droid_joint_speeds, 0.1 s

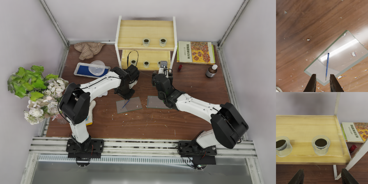R joints 43 84 47 11 40 17, 370 -110 184, 93 -1 -36, -1 -100 1, 59. L joints -39 105 79 -61 -1 -4, 273 91 73, 4 0 -100, -58 -82 -2, 23. Camera -146 -8 949, 46 3 -89, 2 -100 -2

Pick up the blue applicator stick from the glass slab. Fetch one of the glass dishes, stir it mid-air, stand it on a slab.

[0.00, 0.00, 0.00, 0.00, 0.00, 0.00, 0.38, 0.00, -0.01, -0.01, 0.02, -0.01, -0.02, 0.76]
